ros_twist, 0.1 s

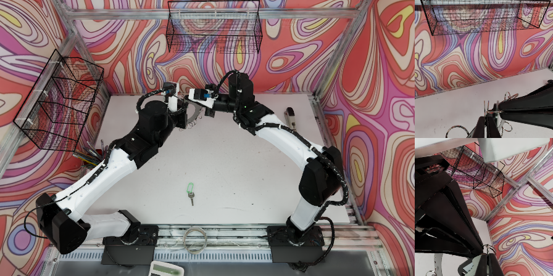R 358 75 376, 29 95 -12, 80 -18 57, 1. L 351 104 363, 93 -30 -21, -31 -95 0, 2. Camera -184 -1 937, 56 2 -83, 1 -100 -2

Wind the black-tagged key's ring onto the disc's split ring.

right_twist: {linear: {x: -0.002, y: 0.004, z: -0.004}, angular: {x: 0.00, y: 0.00, z: 0.00}}
right_gripper: {position: 0.000}
left_twist: {linear: {x: 0.000, y: 0.000, z: 0.000}, angular: {x: 0.00, y: 0.00, z: 0.00}}
left_gripper: {position: 0.000}
